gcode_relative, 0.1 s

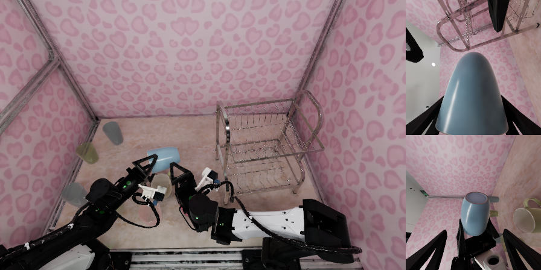R 214 21 268, 87 49 -1, 0 -2 -100, 94. L 267 99 265, 72 -68 14, 31 13 -94, 83. Camera -132 -77 875, 64 1 -76, -1 -100 -2

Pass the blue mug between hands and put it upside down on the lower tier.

T2 G91 G1 X0.0 Y0.0 Z0.0 A0.0 B0.0 C0.0 S42.0
